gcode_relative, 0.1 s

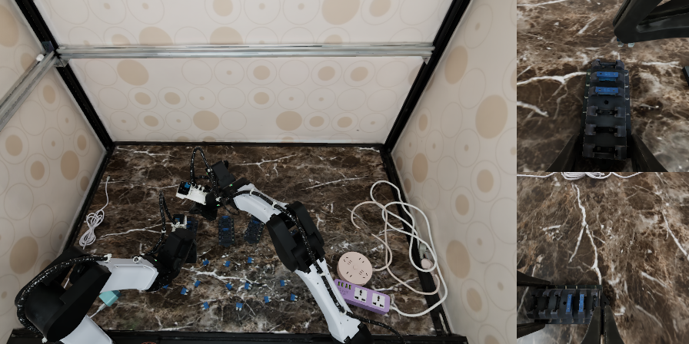R 420 137 69, 4 77 -64, 100 -8 -3, 4. L 331 159 22, 72 1 -69, -2 -100 -4, 46. Camera -100 -74 929, 62 -1 -79, -2 -100 -1

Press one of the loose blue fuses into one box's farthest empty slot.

T1 G91 G1 X0.0 Y0.0 Z0.0 A0.0 B0.0 C0.0 S0.1
T2 G91 G1 X0.0 Y0.0 Z0.0 A0.0 B0.0 C0.0 S39.7
